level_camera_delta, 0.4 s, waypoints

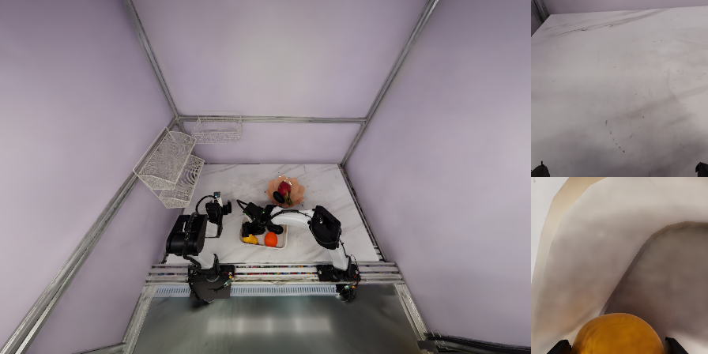R -78 848 308, -45 89 -10, 82 46 33, 59. L -263 830 495, -14 42 90, 99 8 11, 93. Camera 890, 1 77 64, 100 -2 0

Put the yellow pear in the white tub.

R501499501501499500514 L500500500
